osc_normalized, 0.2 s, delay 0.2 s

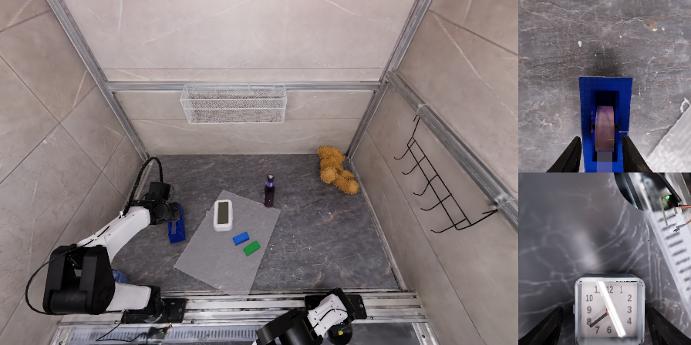R -172 184 29, 20 38 -90, 92 -40 4, 81. L 322 312 92, 41 12 -90, 27 -96 -1, 39. Camera -105 -39 866, 64 -2 -76, -2 -100 1

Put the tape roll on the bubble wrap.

[-0.002, -0.003, 0.001, 0.000, 0.000, 0.000, -0.73, -0.003, -0.003, 0.000, 0.000, 0.000, 0.000, 0.20]
